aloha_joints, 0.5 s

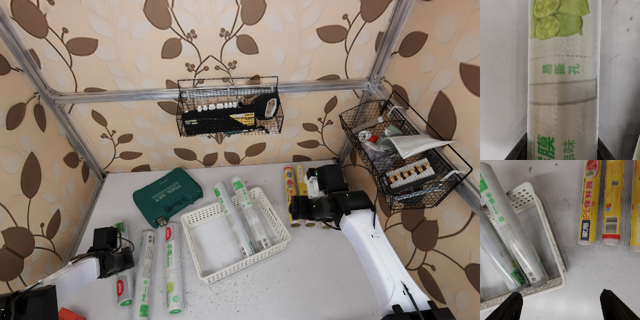R joints 2 81 77 -56 -11 9, 348 -261 215, 49 21 -85, -1 -97 -25, 74. L joints 3 88 40 -19 -6 -14, 313 350 19, 39 14 -91, 34 -94 0, 47. Camera -55 -57 869, 70 -3 -72, -7 -100 -2
[0.044, 1.544, 0.692, -0.325, -0.108, -0.240, 0.51, 0.031, 1.413, 1.345, -0.975, -0.190, 0.159, 0.80]

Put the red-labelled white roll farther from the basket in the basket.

[-0.065, 1.383, 1.074, -0.859, -0.150, -0.340, 0.38, 0.032, 1.413, 1.345, -0.975, -0.190, 0.159, 0.81]
